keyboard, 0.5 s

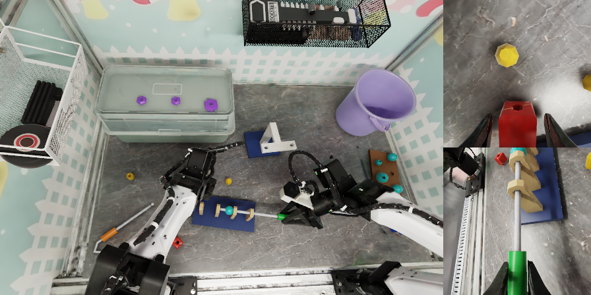R 236 666 70, -73 63 -26, 10 47 88, 19. L -20 728 189, 12 94 31, 92 1 -39, 53. Camera 750, 6 91 40, 100 -7 0

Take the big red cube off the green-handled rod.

R> x19 L> a2 r39 s5 k1 q2
